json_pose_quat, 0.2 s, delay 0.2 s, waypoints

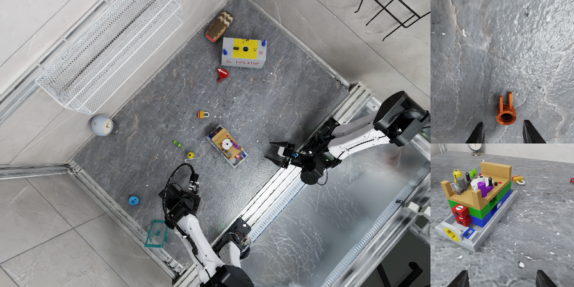R 145 -90 72, 87 37 -32, 39 -92 0, 60. L 257 294 32, 1 0 -100, -90 -44 0, 35. Camera 289 91 928, 5 -5 -100, -73 -68 0
{"right": {"position": [0.145, -0.090, 0.072], "rotation": [0.114, -0.797, -0.161, -0.571], "gripper": 0.060}, "left": {"position": [0.257, 0.294, 0.032], "rotation": [0.001, -0.848, 0.531, -0.003], "gripper": 0.035}}

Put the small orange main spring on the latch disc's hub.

{"right": {"rotation": [0.109, -0.797, -0.161, -0.572]}, "left": {"position": [0.254, 0.292, 0.017], "rotation": [0.000, -0.847, 0.531, -0.002]}}
